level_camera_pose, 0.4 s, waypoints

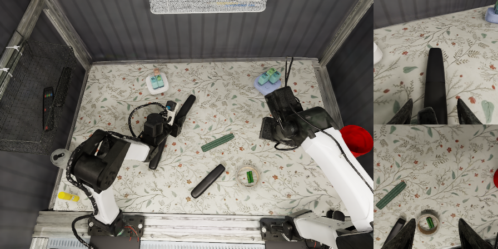R 244 677 279, 10 94 32, 96 0 -28, 55. L -91 828 433, 46 43 77, 86 0 -51, 54. Camera 868, -6 90 43, 100 6 0
R561669320510594532596500472055 L477707358546543577586500449054

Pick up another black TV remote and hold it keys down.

R561669320510594532596500472056 L478706360546541579586500449053
